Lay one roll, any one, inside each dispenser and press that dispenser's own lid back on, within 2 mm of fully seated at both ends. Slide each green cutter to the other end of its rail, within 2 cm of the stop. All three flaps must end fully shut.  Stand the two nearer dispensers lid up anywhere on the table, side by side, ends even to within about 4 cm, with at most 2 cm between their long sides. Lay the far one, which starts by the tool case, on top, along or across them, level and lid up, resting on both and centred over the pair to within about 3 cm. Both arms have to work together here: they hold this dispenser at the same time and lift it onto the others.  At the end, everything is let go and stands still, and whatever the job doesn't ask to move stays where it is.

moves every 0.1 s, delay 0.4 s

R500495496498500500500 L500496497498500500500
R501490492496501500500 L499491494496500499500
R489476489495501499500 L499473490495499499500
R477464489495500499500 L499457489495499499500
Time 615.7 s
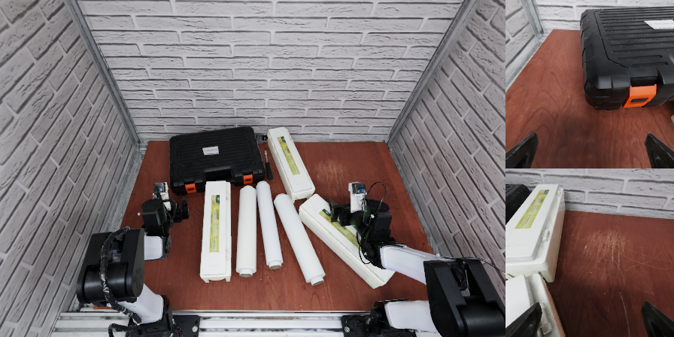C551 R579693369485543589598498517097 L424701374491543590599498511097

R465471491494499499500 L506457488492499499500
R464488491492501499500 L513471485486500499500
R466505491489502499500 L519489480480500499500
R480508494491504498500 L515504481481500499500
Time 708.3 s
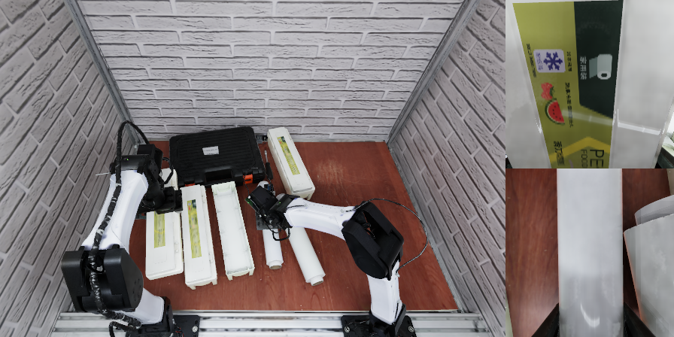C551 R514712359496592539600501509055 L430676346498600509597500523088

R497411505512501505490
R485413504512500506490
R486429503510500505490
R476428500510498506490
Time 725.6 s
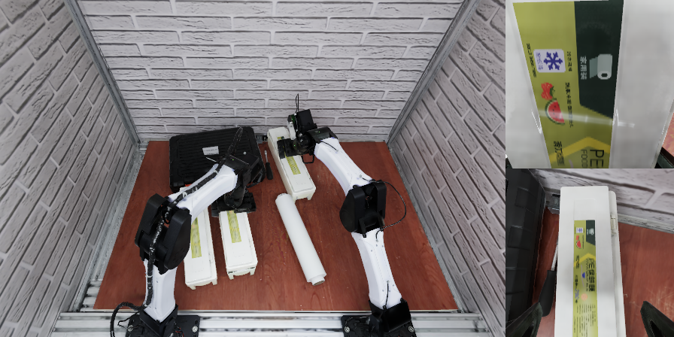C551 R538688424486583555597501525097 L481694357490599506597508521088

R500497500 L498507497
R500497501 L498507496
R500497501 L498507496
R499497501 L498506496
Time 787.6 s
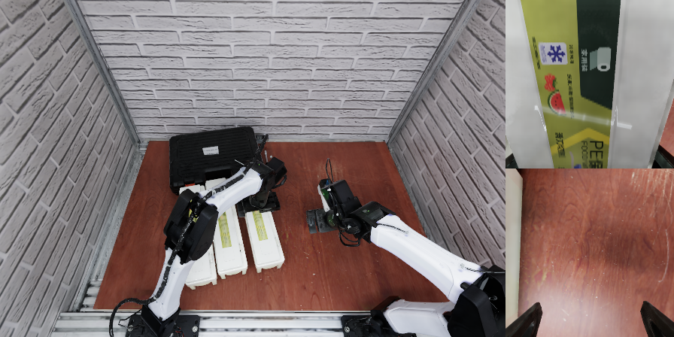C551 R556687349490588547598500520097 L502703362498599510598499522088

L498483502
L500474505503500501500
L503467509506500501500
L502474510512500503500
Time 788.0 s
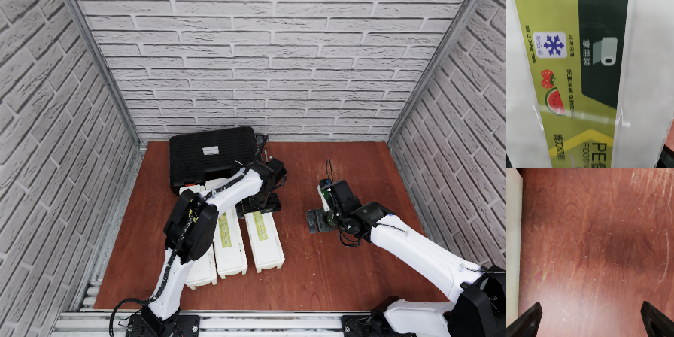C551 R556687349490588547598500520097 L502704361499600508598500522095

L499484509517500505500
L496490506518500506500
L499488506519500505500
L498486508516499504500
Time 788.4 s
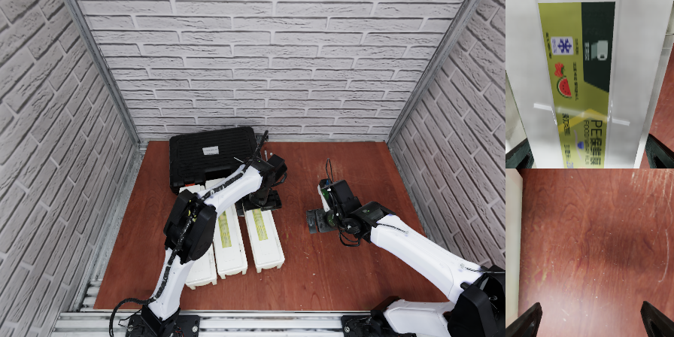C551 R556687349490588547598500520097 L502699362498600510597499522095

L497487507513499504500
L497486507510499503500
L497486507509499502500
L497485507507498502500
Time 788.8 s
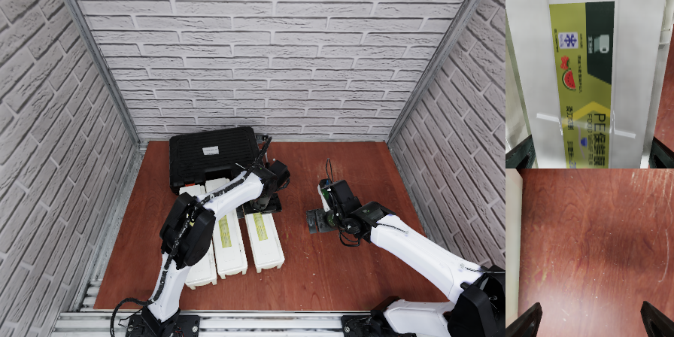C551 R556687349490588547598500520097 L502700361493598520598502521095

L497485507507498501500
L497485506507498502500
L498485506507499502500
L498485506506499501500
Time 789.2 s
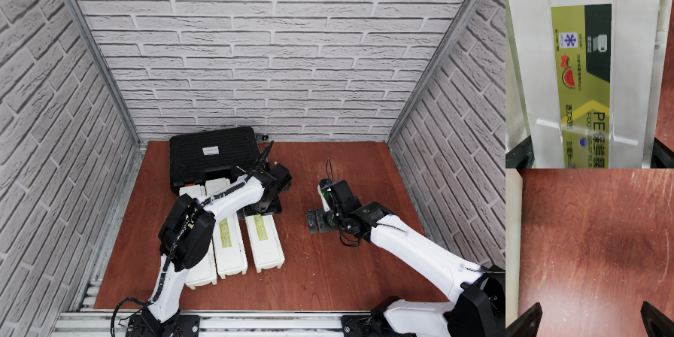C551 R556687349490588547598500520097 L501701361493597523598503521095

L498487505504499500500
L499492503
L501496501
L503499501
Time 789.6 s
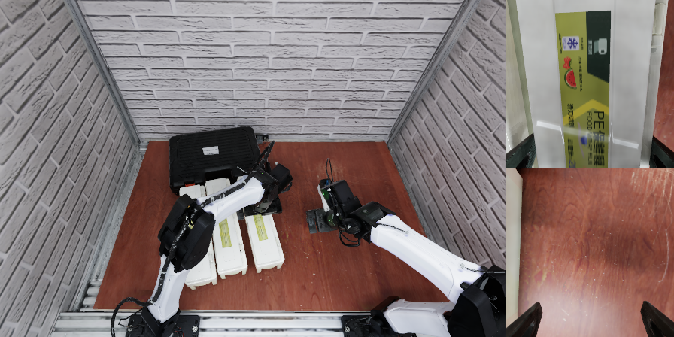C551 R556687349490588547598500520097 L501699362491596527598503521095

L503500501
L503500501
L503502500
L503502499
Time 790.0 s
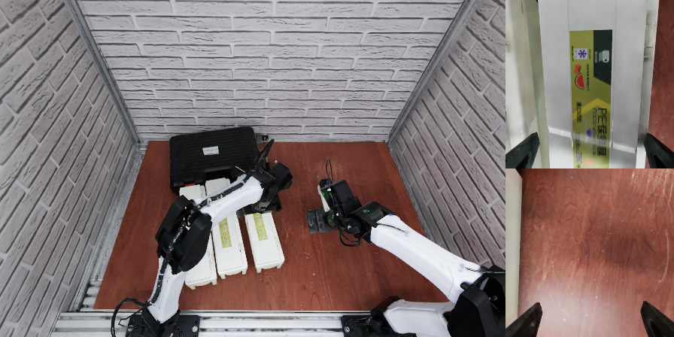C551 R556687349490588547598500520097 L500697362490595529597503522095

L502503499
L502503499
L502503499
L502502499
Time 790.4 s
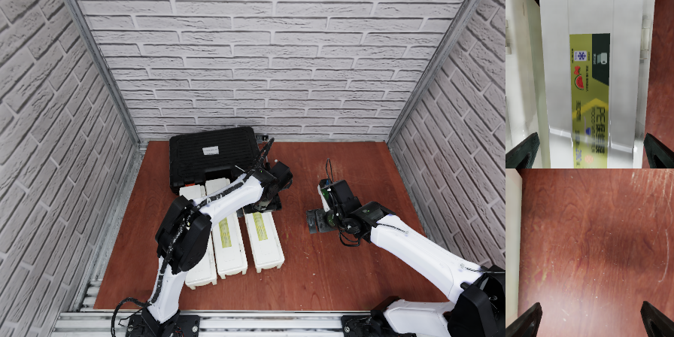C551 R556687349490588547598500520097 L501696363490595529597503522095

L502502500
L501502500
L501502500
L501502501
L500502501500500500471
L500502501500500501471
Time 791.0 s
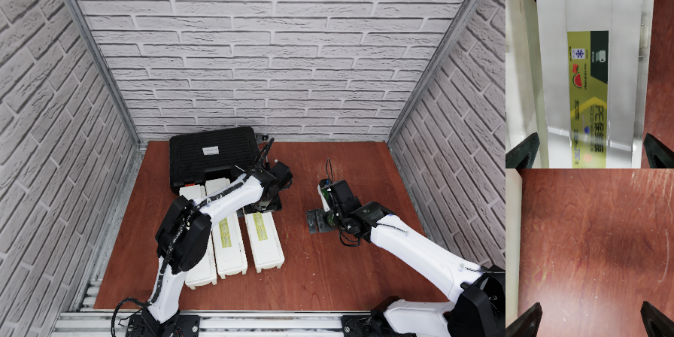C551 R556687349490588547598500520097 L501696362491595529598502522095

L500502500500500501486
L501502501500500500495
L501502502501500500495
L501502501501500500495
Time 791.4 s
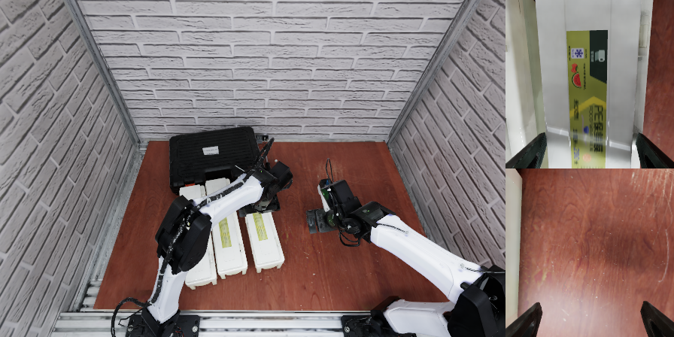C551 R556687349490588547598500520097 L501696362491595529598503522071

L499502500500500501505
L496502499
L494500498498499508500
L493498496496499514500
L494495498496499520500
L492494496495500523500
L493494496496500521500
L494495496497500518500
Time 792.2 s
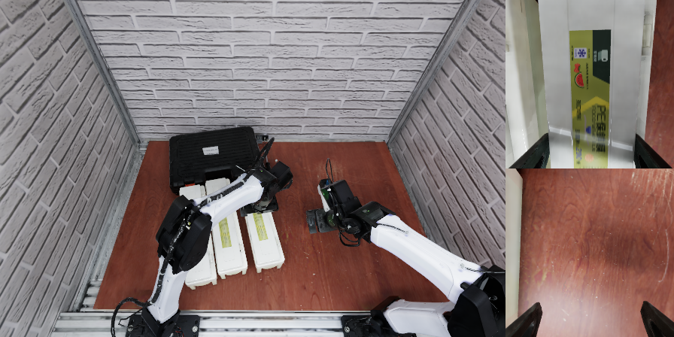C551 R556687349490588547598500520097 L501696362487595527597507522071

L495498497499500512500
L496499498500500507500
L497501499501500504500
L498501499501500503500
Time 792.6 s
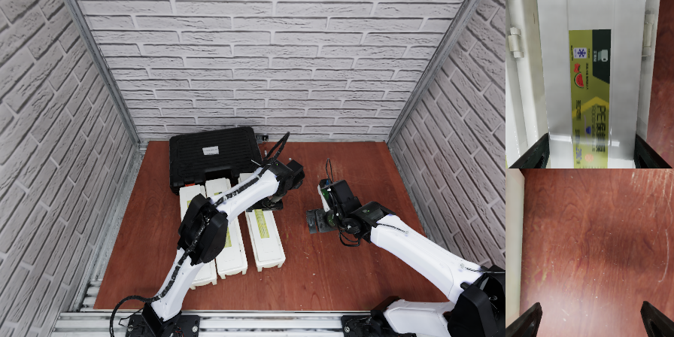C551 R556687349490588547598500520097 L502694363471593523595525521071

L499498500502499500521
L499495500502499496521
L500487498504500490513
L499479494504500484500
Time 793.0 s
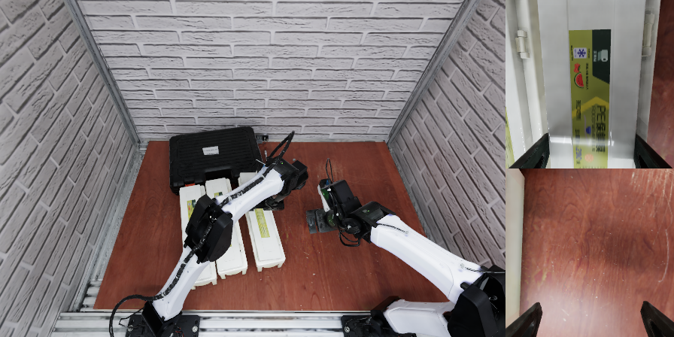C551 R556687349490588547598500520097 L502694363469592523594527521071

L501465493506500477500
L503457496508500473500
L503463491507500472500
L504474484505501472500
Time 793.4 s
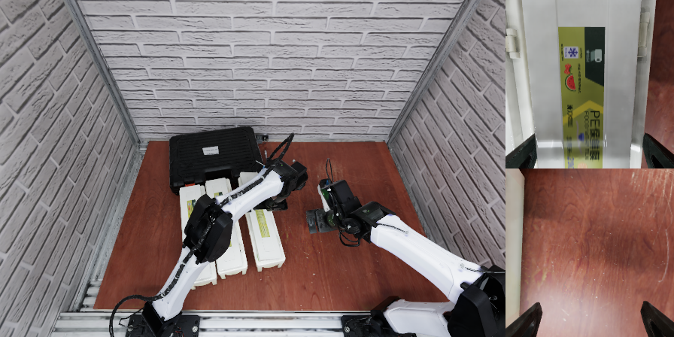C551 R556687349490588547598500520097 L503695362474593524595522521091

L504486471503503473500
L506491463503503472500
L507491473503502478500
L508489473503502477500
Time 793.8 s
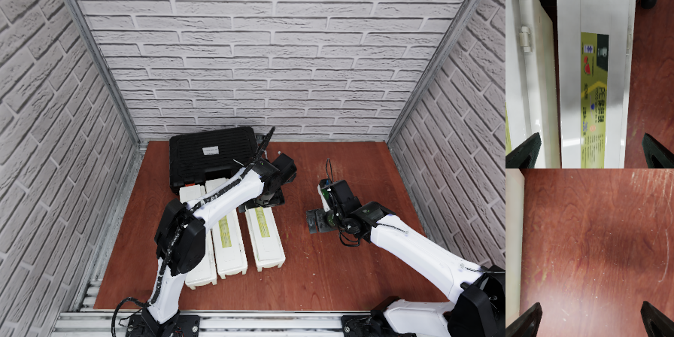C551 R556687349490588547598500520097 L502684359498595530597495523091

L509490471503502475500
L503495458502502474460
L504491455502502472460
L507488457503501470480
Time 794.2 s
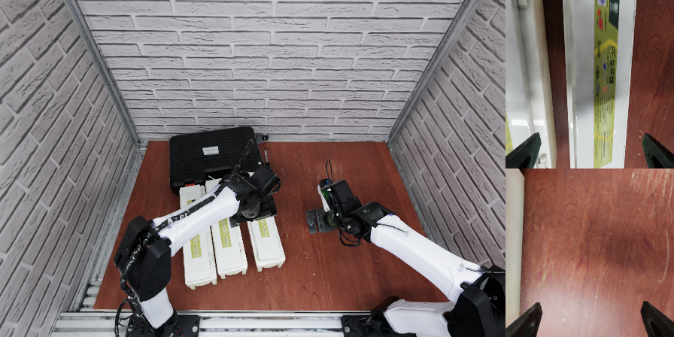C551 R556687349490588547598500520097 L501684349518593531594475521091

L508489458503501469500
L510493458503500472500
L513496461503500476500
L515496468502500480500
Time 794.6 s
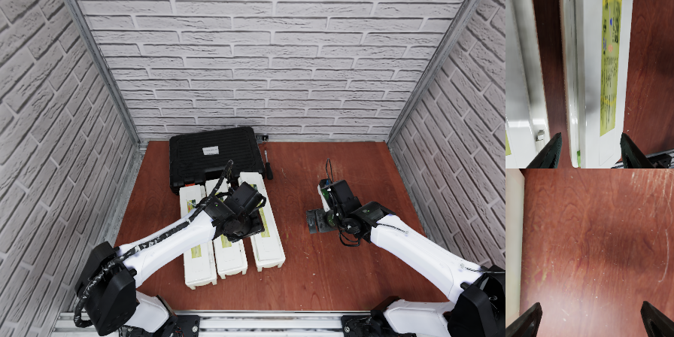C551 R556687349490588547598500520097 L498685335539587531587454520052

L515499478502499486500
L514501485501498490500
L512502489502498494500
L508503493502498496500
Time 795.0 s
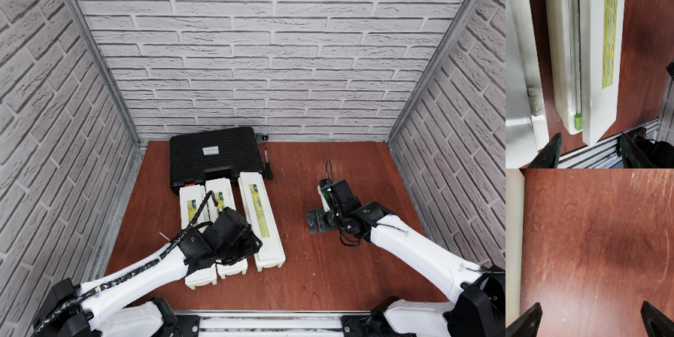C551 R556687349490588547598500520097 L500686321557576532575436518052

L506503495502497497500
L503503497502497497500
L502505496501498498500
L501506496
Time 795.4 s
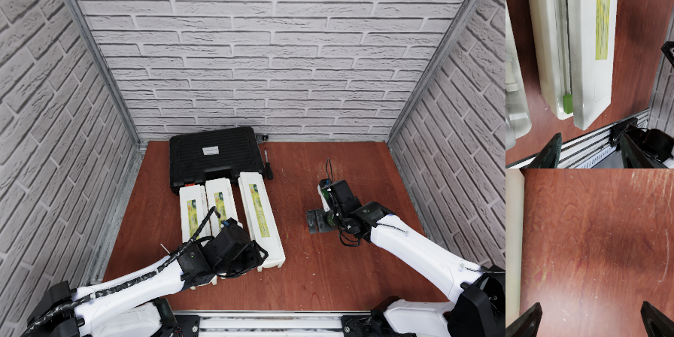C551 R556687349490588547598500520097 L504687315562572531571432517052

L502506495501500499500
L502506494
L501505496
L500504498
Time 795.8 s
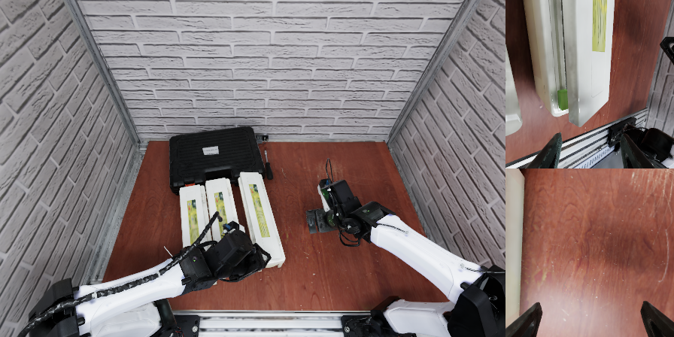C551 R556687349490588547598500520097 L505688314563571532570431518052

L498503500
L498503499
L498504499
L498503499
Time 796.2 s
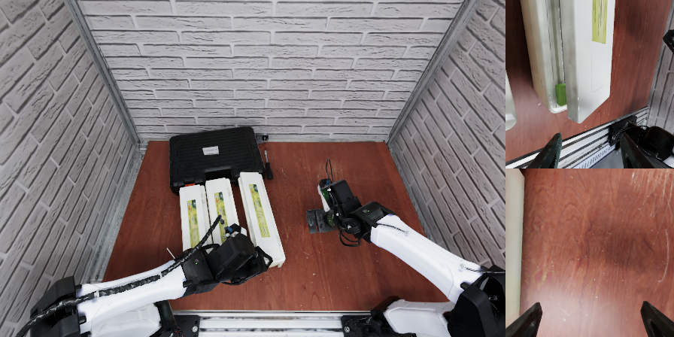C551 R556687349490588547598500520097 L506688313563571532570431517052

L498502499
hold
L501497500
L501497500
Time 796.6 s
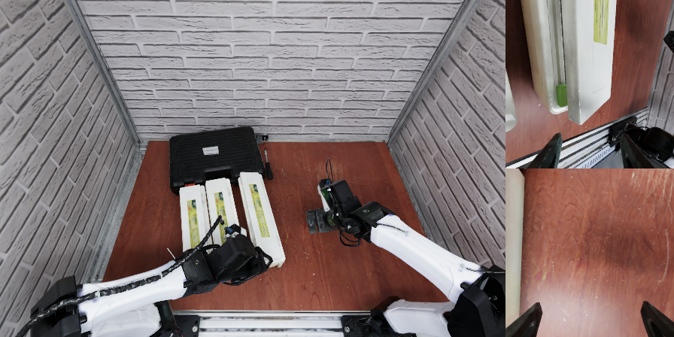C551 R556687349490588547598500520097 L506690312562572532570431518052

hold
hold
hold
hold
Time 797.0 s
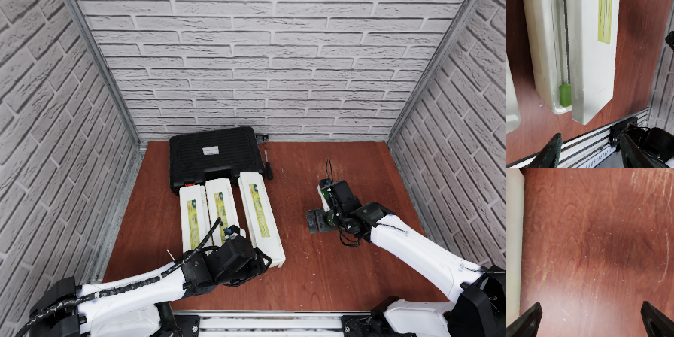C551 R556687349490588547598500520097 L506689312563570533569430517052

hold
L503502503
L506504507
L510507509
L512510510500502500500
L511507510
L510504509
L507501505
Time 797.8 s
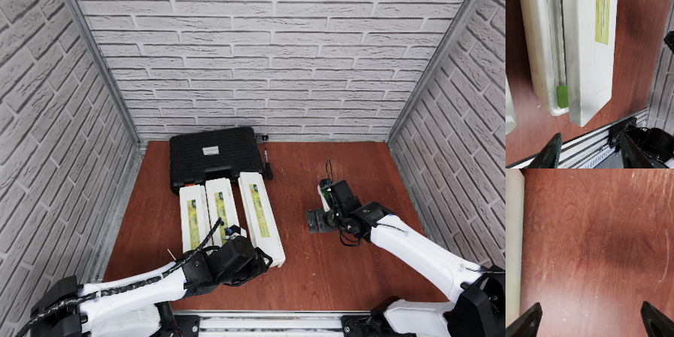C551 R556687349490588547598500520097 L507691313563571532570431517052

L505500502
L502500508
L500501514500503500500
L499501522500503501500
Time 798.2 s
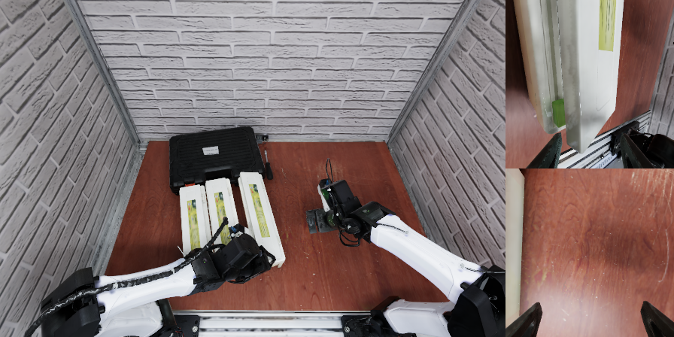C551 R556687349490588547598500520097 L509693315563571533570430517052

L501499525500504500500
L501500533500505500500
L500501539501505500500
L501502531501505500500
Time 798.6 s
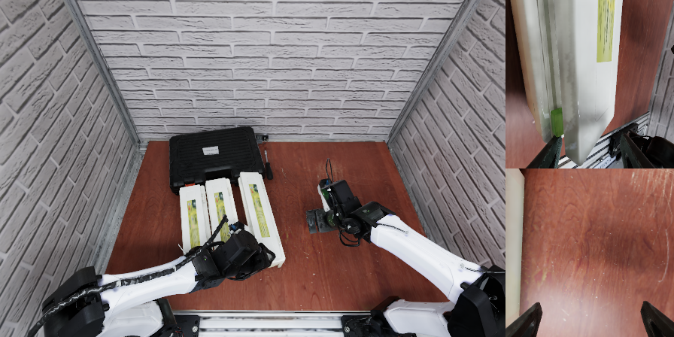C551 R556687349490588547598500520097 L508693319563570533569430518052

L498502531501505501500
L495502533501505501500
L494502535500504501500
L493502537500504501500
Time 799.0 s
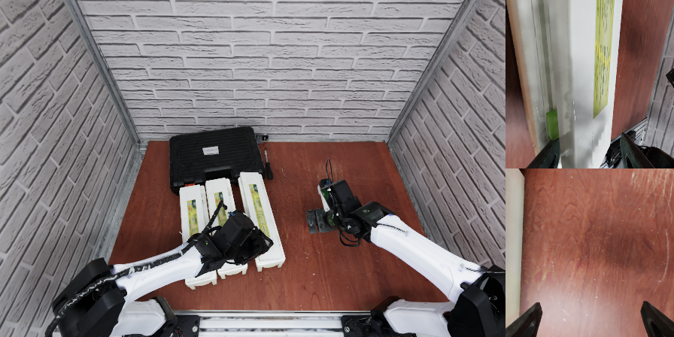C551 R556687349490588547598500520097 L508694330563570533569430518052

L492502537500504502500
L493502534500503502500
L492502535500503501500
L492502537500503501500
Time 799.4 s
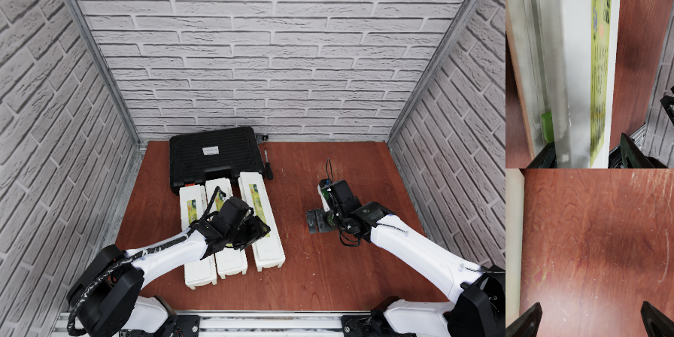C551 R556687349490588547598500520097 L506694341564570532569429517052

L492502535499503501500
L491502536499503501500
L491502537499503501500
L492503534499503501500
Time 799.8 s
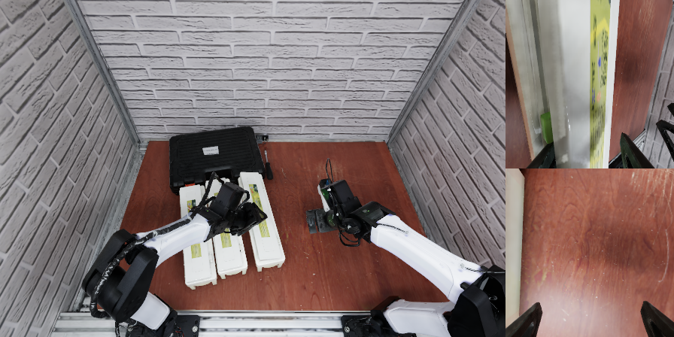C551 R556687349490588547598500520097 L503694353564570532569429517052

L491503536499503501500
L491503537499503501500
L491503535499503501500
L491503535
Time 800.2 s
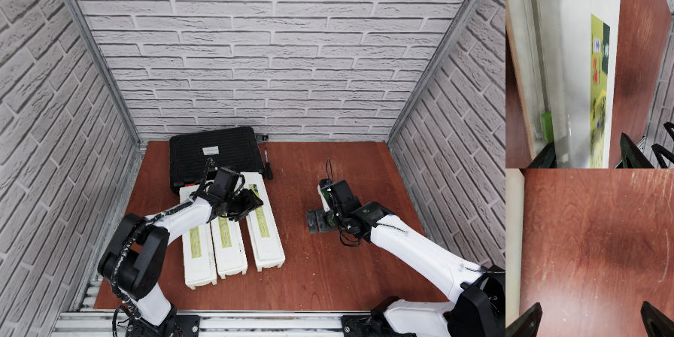C551 R556687349490588547598500520097 L501694366563570533569430517052

L491503534
L492503533
L492502530499502500500
L494503523
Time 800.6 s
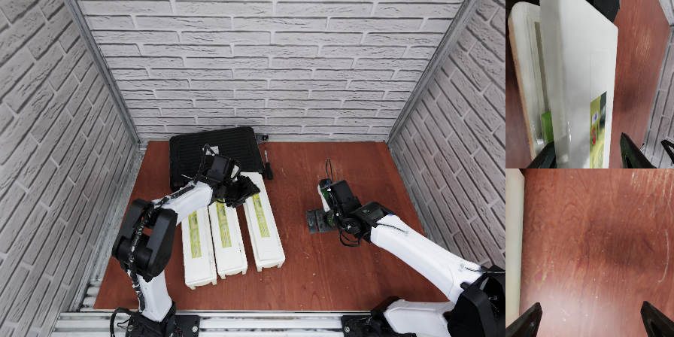C551 R556687349490588547598500520097 L498694377563571533570430517052

L495503519
L496503512
L498503507
L498503504
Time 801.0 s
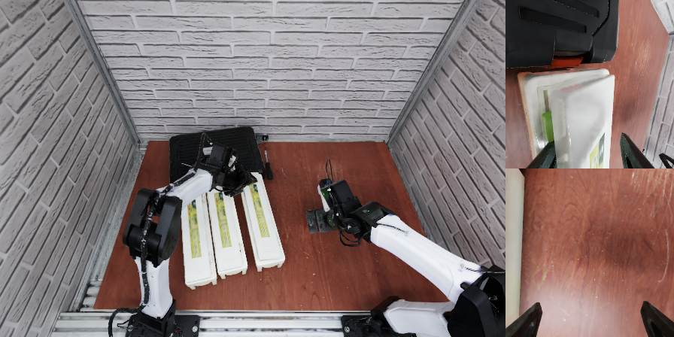C551 R556687349490588547598500520097 L496694387562571533570431517052

L498503504
L494499502
L491495499
L487489496
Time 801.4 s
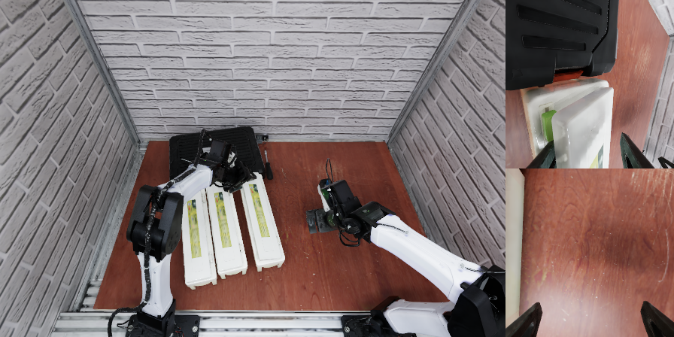C551 R556687349490588547598500520097 L496694389562572532571431517052

L486482494
L486480493
L490478493
L495481494
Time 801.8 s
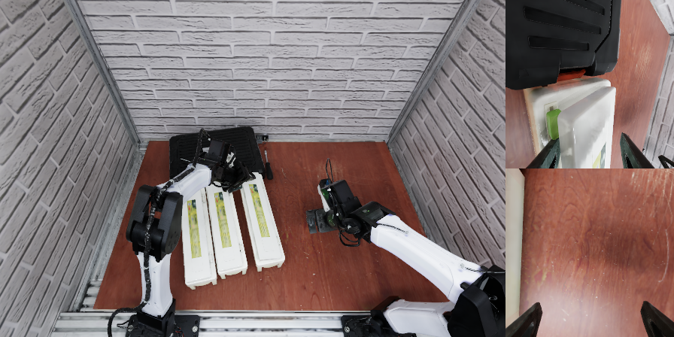C551 R556687349490588547598500520097 L494694389563572531570431517052

L499486495
L500489496
L500488497502501498500
L500488498502501498500
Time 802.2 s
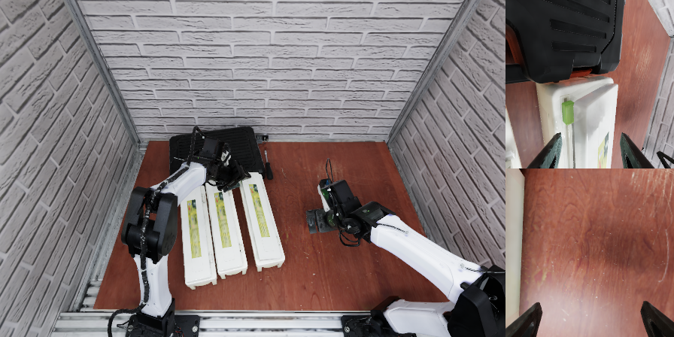C551 R556687349490588547598500520097 L490691388561572532571432518052

L500488498502501498500
L500490498
L500495498
L500499498
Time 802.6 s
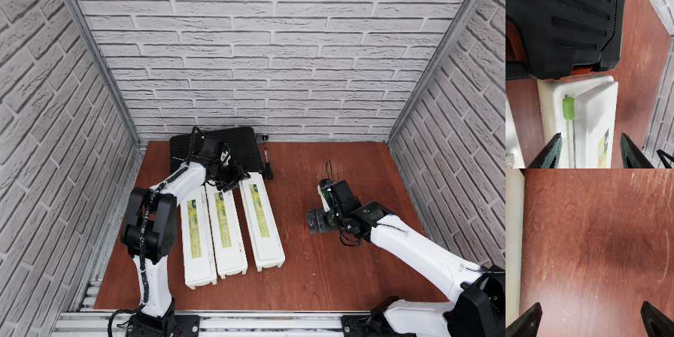C551 R556687349490588547598500520097 L490691388561573531571432518052

L500502498
L500502499
L499502499
L499502499
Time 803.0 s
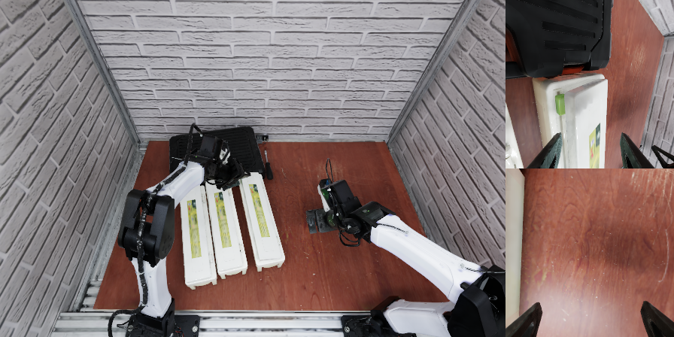C551 R556687349490588547598500520097 L490688388563571532570430516052

L499502499
hold
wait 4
L498497496497501503500
L496494492495502507500
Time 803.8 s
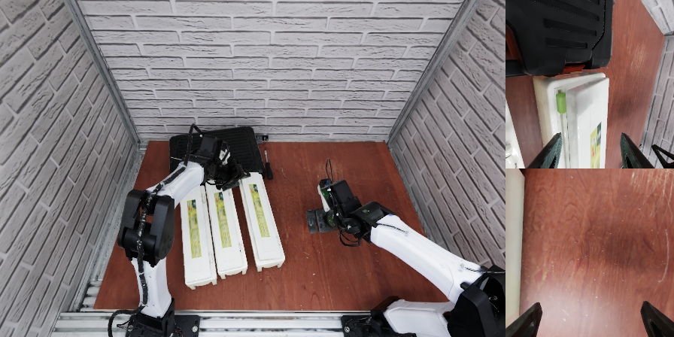C551 R556687349490588547598500520097 L490688387563571532570431517052

L499487491493502513500
L504481494494501518500
L515489495494501521500
L525506492493500523500
L522528491491499522500
L515537493491497519500
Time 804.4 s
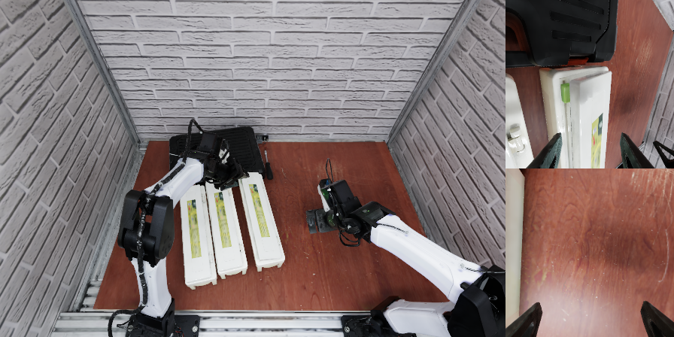C551 R556687349490588547598500520097 L489682386558576529575437518052

L504539497493496515500
L499537501496496512500
L497532502497496510500
L498532500497497509500
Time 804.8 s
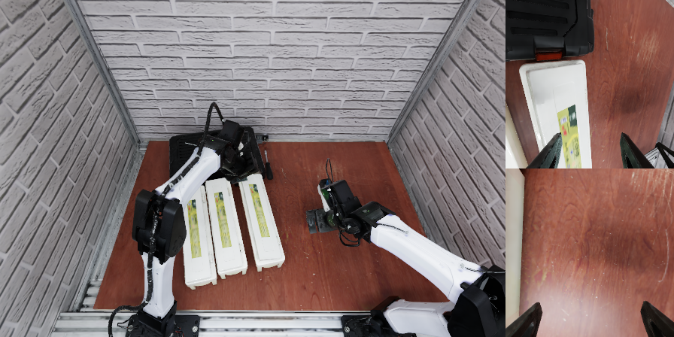C551 R556687349490588547598500520097 L500681383546586524586450515052

L495542493492497510500
L491551487488498512500
L490550487487498512500
L491542488489498510500
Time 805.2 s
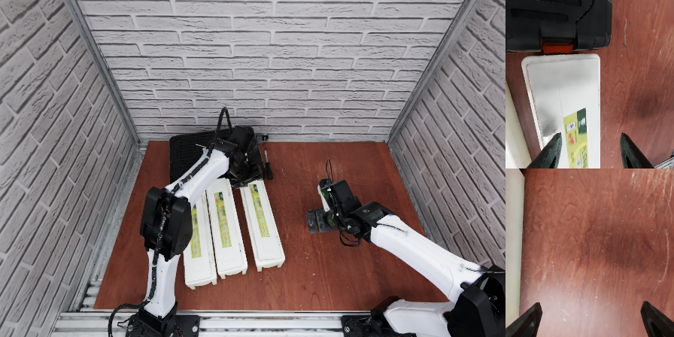C551 R556687349490588547598500520097 L499686383538589524589458518052

L494529492492498507500
R500500500500501500500 L494522491493498509500
R501499501 L493515489494498511500
R493499499503502501500 L493500489497498513500
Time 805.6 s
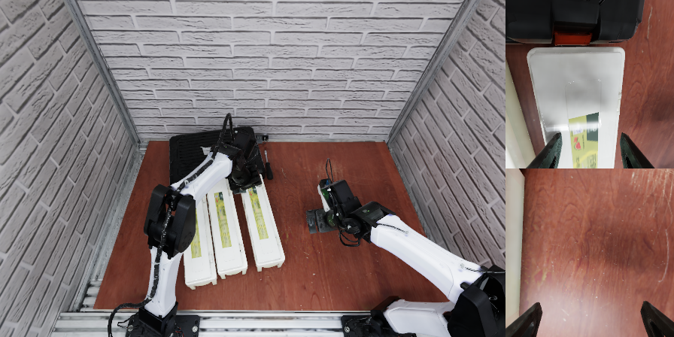C551 R556687349490588547598500520097 L498692381533592519591463520052

R485498498505503502500 L493485489499497514500
R484498497506503502500 L495480493501497512500
R476499494508504502500 L498482497507496512500
R471498493511505503500 L498490497510496514500
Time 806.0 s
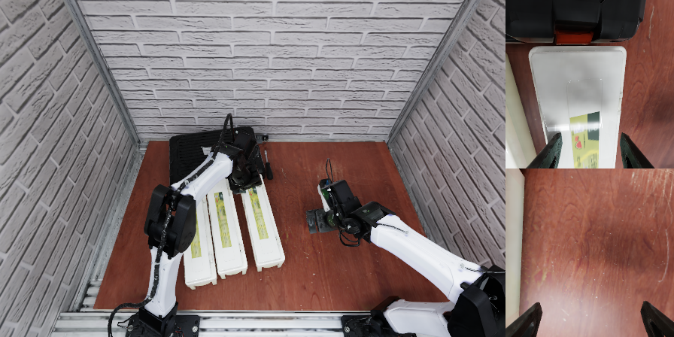C551 R556687349490588547598500520097 L497692379530594518592467520052

R465497492513505504500 L499492498512495514500
R465497493513506504500 L499495497512495514500
R465497494514507504500 L499498500513494513500
R464498493513507504500 L498500501514494513500
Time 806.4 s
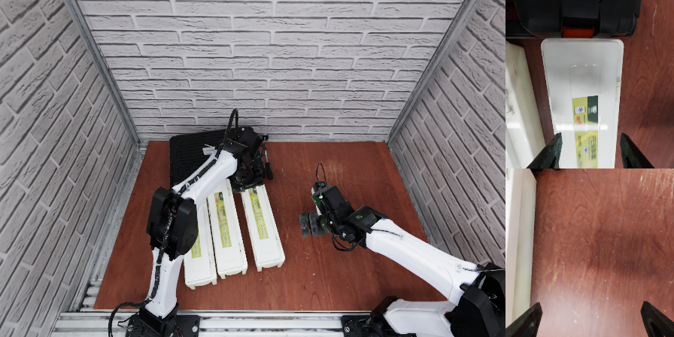C551 R547687345488585551598500522097 L498687378520595522595475519052

R475498497511507503500 L498500503511494510500
R476497497511507503500 L499499503512495510500
R473496496512506504500 L499498503512495509500
R467495493512504504500 L499499501512495510500
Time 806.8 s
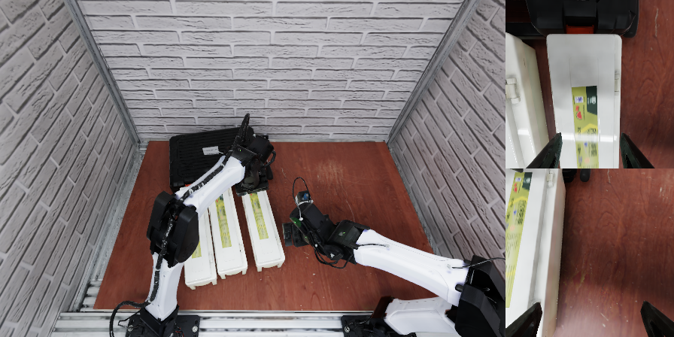C551 R533688340485579560597501523097 L499687374509595531597485518052

R472493496511504504500 L500497501511495508500
R476490500510505505500 L499496503510495507540
R479487501510505505500 L498496503509496507540
R480488500509504505500 L498496502508496506526
